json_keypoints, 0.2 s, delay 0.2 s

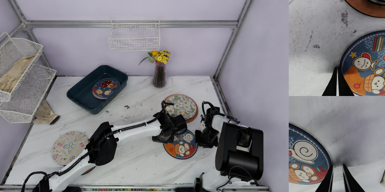R 227 -356 13, 0 4 -100, -17 -99 -4, 20. L 264 -162 14, 26 -3 -96, -18 -98 -2, 0. Camera -129 -74 824, 64 1 -76, 0 -100 0
{"right": {"points": [226.3, -360.2, 133.4, 230.0, -336.2, 14.2, 223.4, -375.6, 12.7]}, "left": {"points": [232.7, -158.2, 129.8, 262.3, -171.8, 13.9, 265.8, -152.1, 14.2]}}

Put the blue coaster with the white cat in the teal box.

{"right": {"points": [226.1, -356.2, 128.9, 230.1, -325.4, 11.2, 223.5, -366.1, 7.6]}, "left": {"points": [234.0, -148.1, 156.6, 256.3, -190.7, 46.1, 260.0, -171.6, 41.3]}}
